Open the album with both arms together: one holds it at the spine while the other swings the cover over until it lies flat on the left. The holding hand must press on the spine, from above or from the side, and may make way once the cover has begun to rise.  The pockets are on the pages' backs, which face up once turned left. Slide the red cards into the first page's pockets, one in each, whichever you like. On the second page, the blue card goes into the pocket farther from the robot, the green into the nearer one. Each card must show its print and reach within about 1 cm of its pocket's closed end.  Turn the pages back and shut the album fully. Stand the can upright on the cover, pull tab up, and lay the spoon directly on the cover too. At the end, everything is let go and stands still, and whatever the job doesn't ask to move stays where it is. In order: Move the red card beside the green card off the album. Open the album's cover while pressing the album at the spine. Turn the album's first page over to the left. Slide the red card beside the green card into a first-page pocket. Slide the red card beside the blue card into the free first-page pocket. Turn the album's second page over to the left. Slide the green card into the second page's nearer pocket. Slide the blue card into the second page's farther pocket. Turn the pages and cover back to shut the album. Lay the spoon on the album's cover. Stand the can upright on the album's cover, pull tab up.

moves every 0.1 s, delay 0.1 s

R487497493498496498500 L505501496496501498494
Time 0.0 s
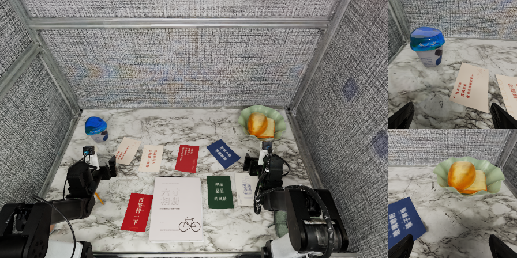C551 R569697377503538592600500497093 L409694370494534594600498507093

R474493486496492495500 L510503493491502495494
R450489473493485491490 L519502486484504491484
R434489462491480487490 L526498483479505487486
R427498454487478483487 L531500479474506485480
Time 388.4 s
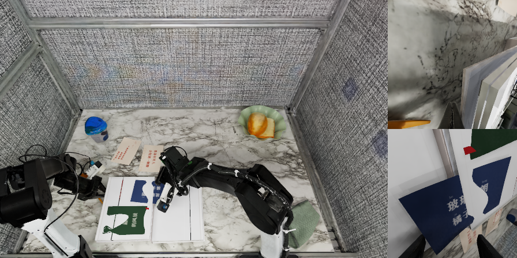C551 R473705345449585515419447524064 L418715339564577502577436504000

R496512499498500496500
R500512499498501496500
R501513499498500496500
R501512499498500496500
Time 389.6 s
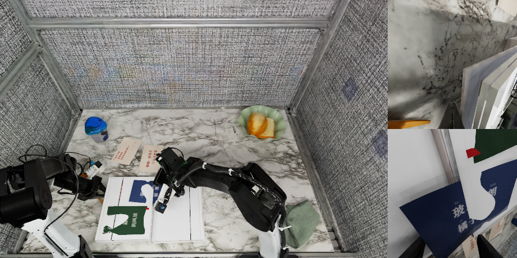C551 R471708344452587514417450525064 L418715339564577502577436504000

R496500501
R491499501
R487498502
R485496503
R485496503
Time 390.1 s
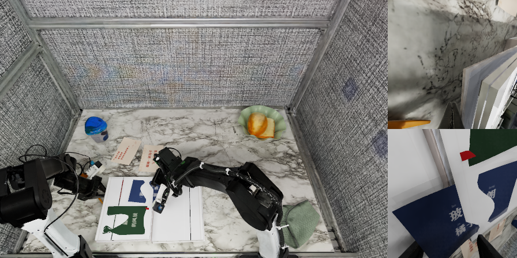C551 R469708344452587513417450525064 L418715339564577502577436504000

R485496503
R485497502500501499500
R486497502500501498500
R486498502499501494500
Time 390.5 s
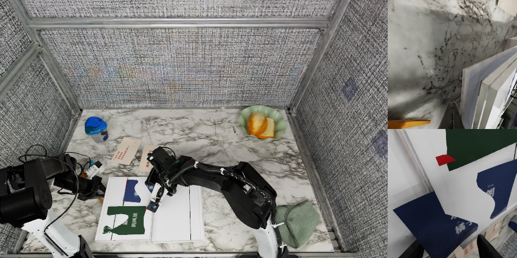C551 R464707345452587513417451525064 L418715339564577502577436504000

R488499501498500491500
R493500501498500492500
R499502499497501491500
R502504498496501489500
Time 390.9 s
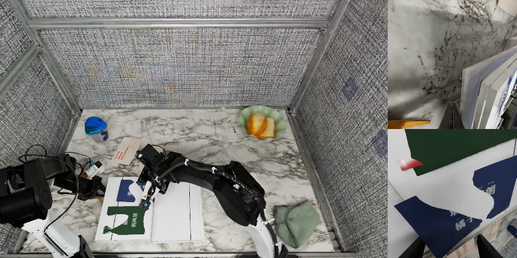C551 R459706346457589513414455525064 L418715339564577502577436504000

R500504499497501490500
R500504498497500490500
R502505496496500489500
R501504498497500490500
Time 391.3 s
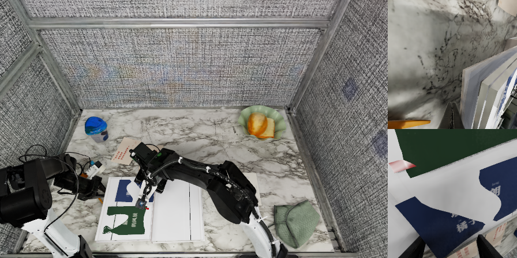C551 R457706346465593510411463526064 L418715339564577502577436504000

R501504497497501490500
R504504496497500492500
R505503497498500494500
R506503497498500496500
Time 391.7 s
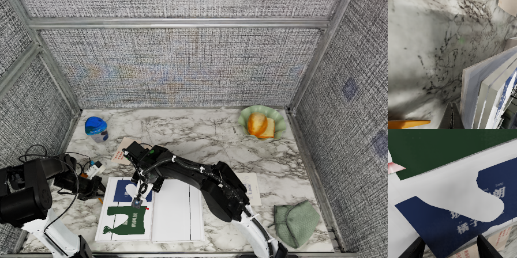C551 R455707346471595509409470527064 L418715339564577502577436504000

R505502498
R503501499
R502501500
hold
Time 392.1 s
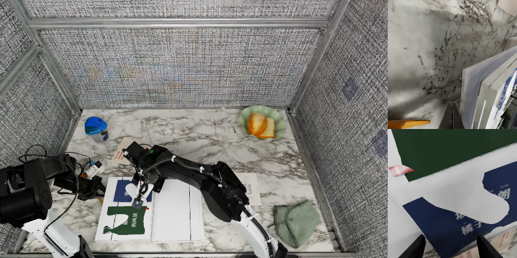C551 R457707345473596508408472527064 L418715339564577502577436504000

hold
hold
hold
hold
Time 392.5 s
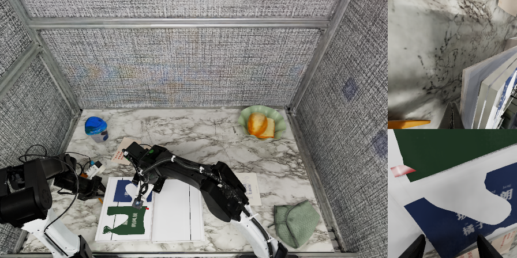C551 R457707345474596507408473527064 L418715339564577502577436504000

hold
R503500501
R506500500
R511497497500500499494
R516494493500500498494
R519488489500499498487
R522485487500499498490
R521484486500499498494
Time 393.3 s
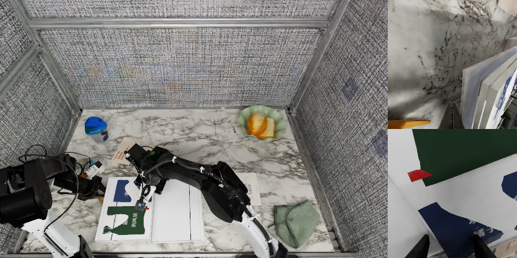C551 R460709343476597506407476528052 L418715339564577502577436504000

R517483488
R513483491
R512485495501500499492
R512487498501500498492
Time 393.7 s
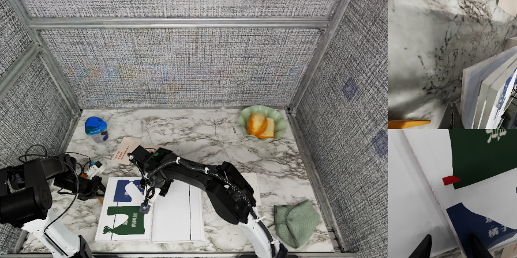C551 R465708341479598505406479528047 L418715339564577502577436504000

R510489499
R509491499
R508492499
R507493498
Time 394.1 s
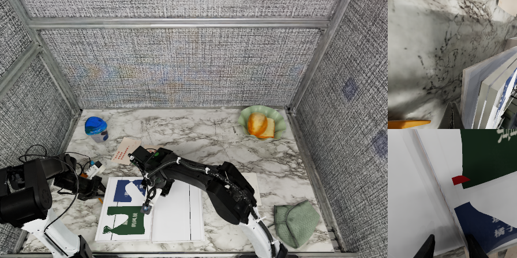C551 R467708340482598505406482528041 L418715339564577502577436504000

R506491499
R504489500
R504489500
R504489500
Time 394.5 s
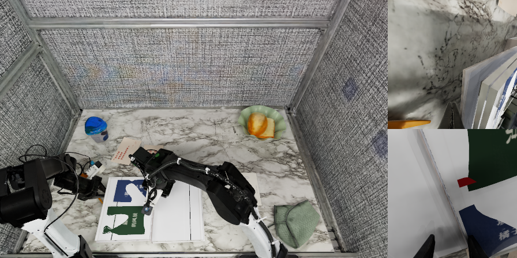C551 R467709340482598505406482528041 L418715339564577502577436504000

R504489500
R503489501
R501491502
R500496502
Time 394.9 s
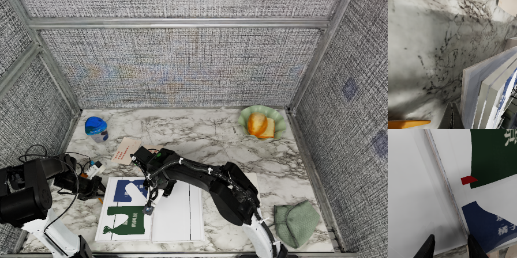C551 R468707340481598505406481528041 L418715339564577502577436504000

hold
R500502500
hold
hold
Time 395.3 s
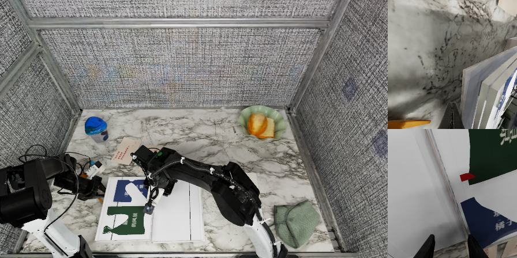C551 R469706340481598506406480527041 L418715339564577502577436504000

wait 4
R499504500
R498507500499500499500
R498509499
R498512499
R498513499
R498516499
R499517498
R499518498
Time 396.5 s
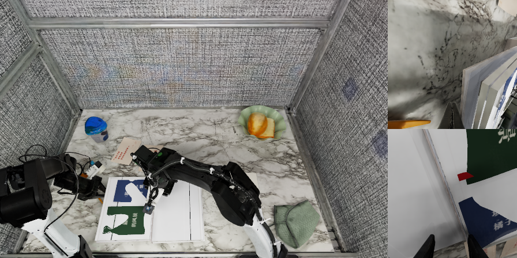C551 R468706340480598506406479527041 L418715339564577502577436504000

R499517498
R499517498498500497500
R500516497498500497500
R500515497498500497500
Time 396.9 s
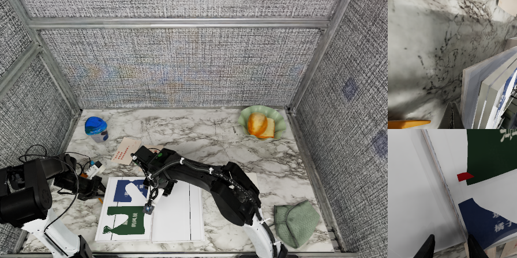C551 R468707340480598507406479527041 L418715339564577502577436504000

R500514497
R500514498
R500512498
R500507499
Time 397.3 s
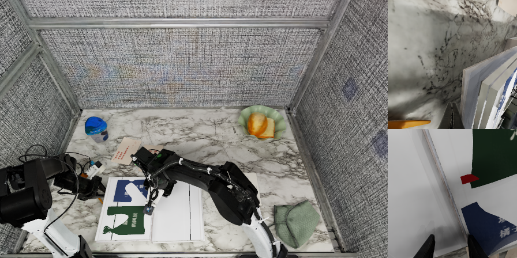C551 R468709340481598506406480527041 L418715339564577502577436504000

R500505499
R500505500
R500505500
R501505500
R501505500
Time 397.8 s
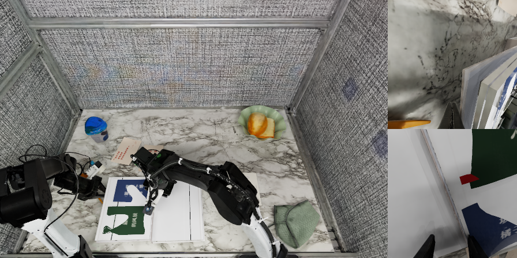C551 R468709340481598506406480527041 L418715339564577502577436504000

R501505499
R501505499
R502504499
R502505499
R502504499
R500505499
R498505499
R496504499
R496505498
R495505498
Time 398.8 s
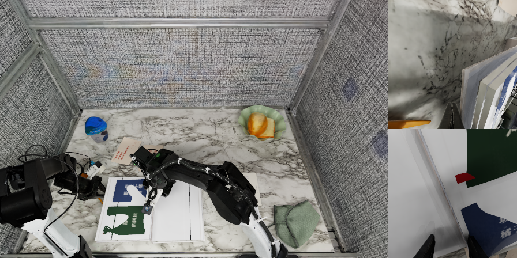C551 R467709341481598506406480528041 L418715339563577502577437504000

R494505498
R492505498
R492505497
R492505497
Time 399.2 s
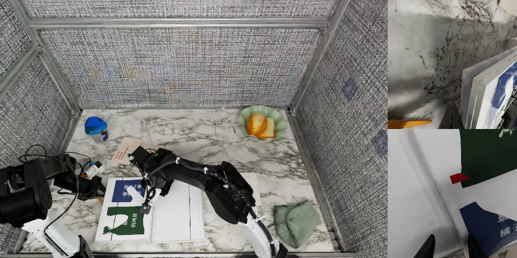C551 R465709341482598505406481529041 L417715339563578502577437504000

R493504497
R494504496
R495504496
R497504496
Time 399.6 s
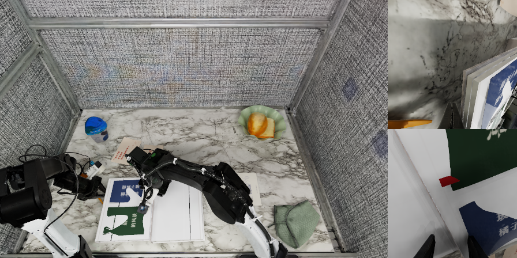C551 R463709341481598506406480529041 L417715339563578502578437504000

R498504496
R498504496
R498504496
R498504496
R498504496
R498504496
R498504496
R498504496
R498504496
R498504496
R498504496
R498504496
R496504496
R495504496
R495504496
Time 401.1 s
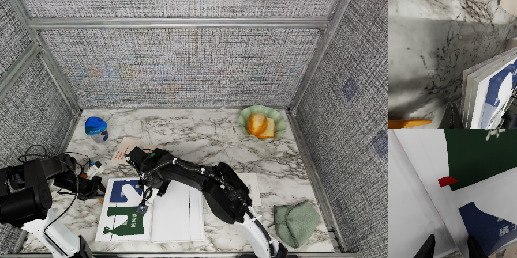C551 R463709341482598506406481529041 L417715339563578502578437504000

R495504496
R496501496
R496498496
R497494496
R498490496
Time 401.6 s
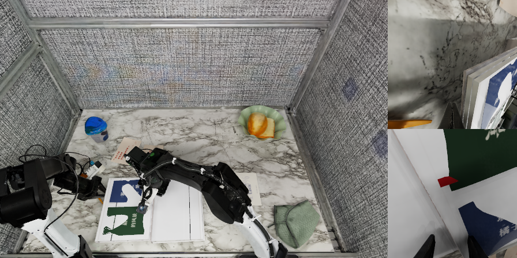C551 R463709341483598505406482529041 L417715339563577502577437504000

R499486496
R499482496
R500476497500498503500 L498502500
R501470497500498503500 L497503500
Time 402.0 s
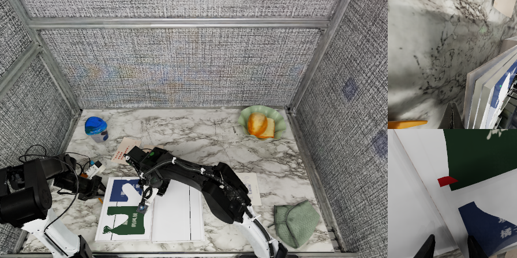C551 R464709341484599505406483530041 L418714339565576503575435505000

R501470497501498503500 L497503500
R499471497501498504500 L497503500
R499474498501498504500 L497503500
R499475498501498504500 L497503500
